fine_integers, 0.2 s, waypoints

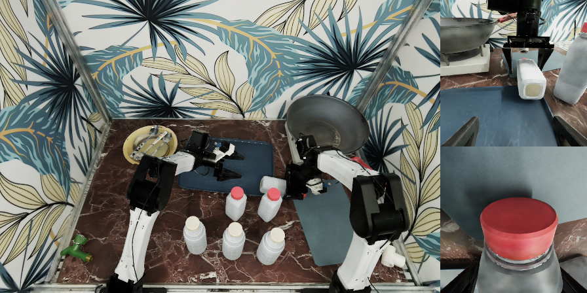R 363 -204 41, 7 29 -96, -98 17 -2, 77. L 427 -26 84, -18 -97 -14, -98 18 1, 81. Camera -97 51 884, 61 -1 -79, 0 -100 1
36311,-20394,4115,-18588,22119,2615,7733,42659,-2646,8388,11771,-13952,10010,8066

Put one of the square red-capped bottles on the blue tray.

35887,-20085,3361,-18701,22158,2940,7800,42659,-2646,8388,11769,-13955,10013,8156
